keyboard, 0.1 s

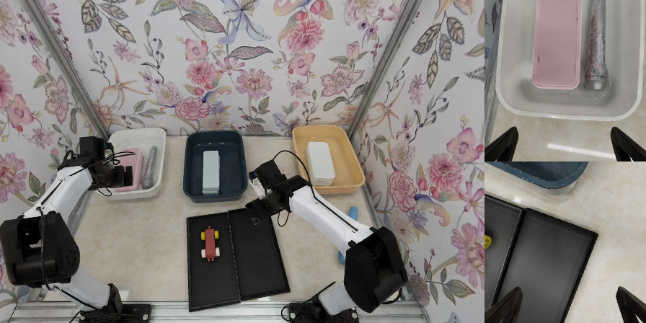R 79 755 432, -17 93 33, 87 -3 50, 93. L -431 737 529, -8 88 47, 99 0 17, 93. Camera 888, 1 77 64, 100 -1 0

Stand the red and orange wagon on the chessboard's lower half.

-
